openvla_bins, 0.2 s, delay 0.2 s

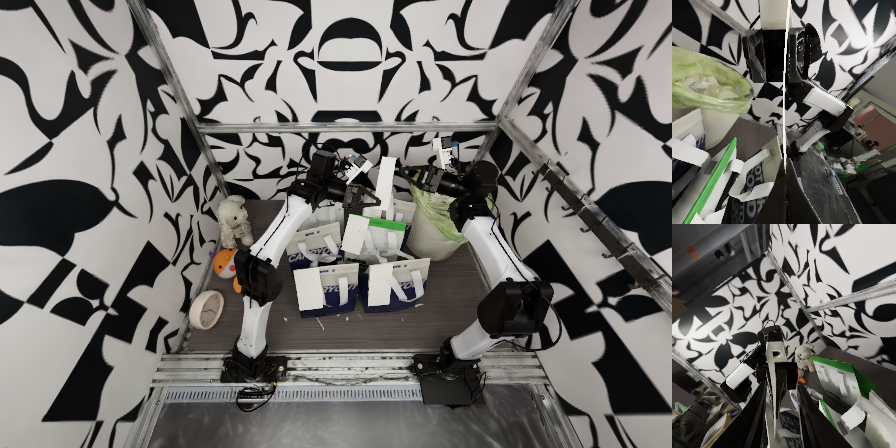R 189 -146 660, -95 -31 9, 17 -24 96, 31. L 115 -63 680, 96 28 -8, -15 26 -95, 0. Camera 893, 1 -63 -78

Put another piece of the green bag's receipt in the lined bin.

128 128 128 128 128 128 86 128 128 128 128 128 128 0
